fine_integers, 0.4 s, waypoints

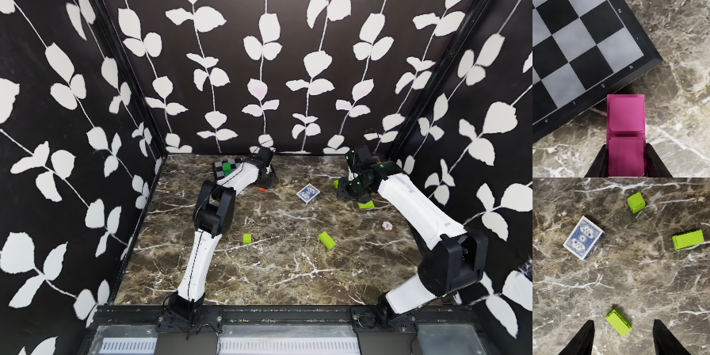R 355 -214 198, 39 1 -92, -19 -98 -9, 51. L 525 80 47, 43 -12 -90, -29 -96 -1, 31. Camera -136 81 884, 64 -1 -77, 0 -100 2
35540,-21392,19757,-30097,3165,-6091,5123,52549,8038,4685,29759,-4397,6986,3080

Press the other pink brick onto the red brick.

35559,-21374,19784,-30090,3161,-6099,5160,54982,7770,6789,29041,-4109,8708,1690
